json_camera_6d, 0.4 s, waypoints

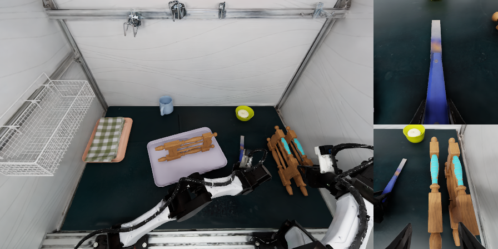R 472 170 651, -1 -16 99, 100 -2 1, 58. L 279 201 852, 18 -26 95, 97 19 -14, 26. Camera 795, 0 -64 -77
{"right": {"position": [0.472, 0.170, 0.651], "rotation": [-0.016, -0.987, -0.163, 1.000, -0.018, 0.012], "gripper": 0.058}, "left": {"position": [0.279, 0.201, 0.852], "rotation": [0.149, -0.946, -0.288, 0.971, 0.194, -0.136], "gripper": 0.026}}

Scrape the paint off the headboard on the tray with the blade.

{"right": {"position": [0.472, 0.171, 0.651], "rotation": [-0.015, -0.987, -0.162, 1.000, -0.018, 0.012], "gripper": 0.058}, "left": {"position": [0.279, 0.201, 0.852], "rotation": [0.149, -0.946, -0.289, 0.972, 0.194, -0.134], "gripper": 0.058}}
